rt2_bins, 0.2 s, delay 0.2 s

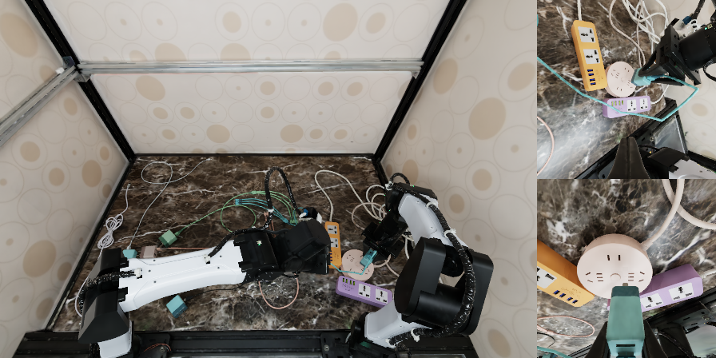R 218 -367 108, -18 15 -97, -71 -70 2, 26. L 175 -207 207, 27 -67 -69, -31 -74 60, 0. Camera -60 -58 798, 64 -1 -77, -1 -100 0

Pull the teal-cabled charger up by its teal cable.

0 128 128 128 128 128 128 255 128 128 128 128 128 128 255
